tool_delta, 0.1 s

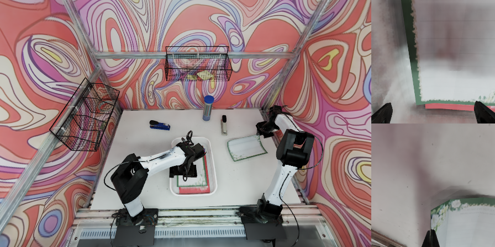R 471 815 577, -10 96 25, 25 26 -93, 1. L -21 808 303, -8 100 -2, 100 8 4, 91. Camera 882, 0 77 64, 100 0 0

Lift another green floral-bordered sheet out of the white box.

R504488514504503500499 L507505520500501499501
